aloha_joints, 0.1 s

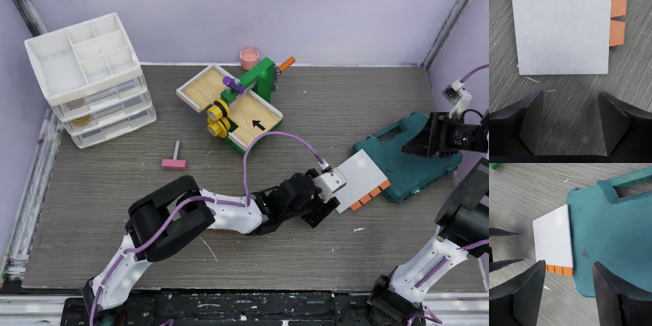R joints -36 106 86 -63 -53 -43, 350 -405 159, 53 61 -60, 35 -79 -50, 47. L joints -63 127 73 25 -3 0, 266 -202 34, 44 -76 -47, -87 -49 -2, 56. Camera -153 4 980, 49 -1 -87, -1 -100 0
[-1.099, 2.217, 1.282, 0.443, -0.053, 0.002, 0.63, -0.622, 1.842, 1.507, -1.100, -0.920, -0.742, 0.54]

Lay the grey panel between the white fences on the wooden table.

[-1.088, 2.261, 1.302, 0.459, -0.037, -0.007, 0.63, -0.622, 1.842, 1.507, -1.100, -0.920, -0.740, 0.54]
